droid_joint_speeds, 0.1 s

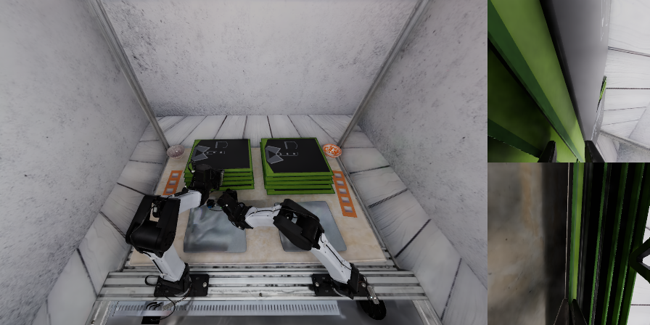R joints 60 138 87 21 41 -66, 400 147 47, 90 22 -36, 36 5 93, 4. L joints -12 102 50 24 11 -86, 470 179 110, 81 -36 -46, 43 -16 89, 22. Camera -59 61 801, 66 0 -75, 0 -100 -1

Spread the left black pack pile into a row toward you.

[-0.02, -0.01, -0.01, 0.02, -0.01, -0.01, 1.00, 0.01, 0.01, 0.00, 0.00, -0.33, 0.01, 0.78]
